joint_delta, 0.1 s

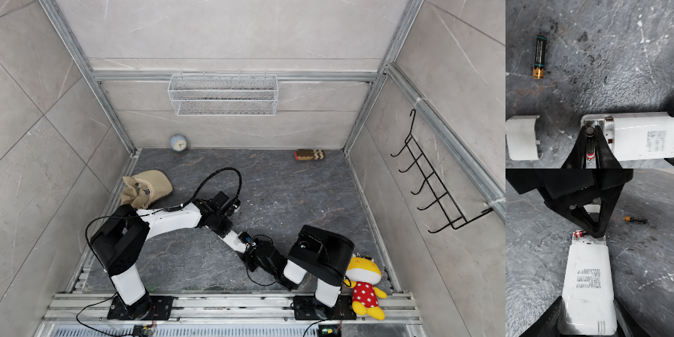R joints 57 102 11 60 6 3, 202 -28 15, 56 66 -50, 77 -64 2, 53. L joints -43 103 61 -30 -1 -3, 278 46 30, 23 -20 -95, -64 -77 1, 10. Camera -127 -60 893, 64 -1 -77, 0 -100 1

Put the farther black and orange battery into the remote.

R502510498496501502488 L501502501497503500514
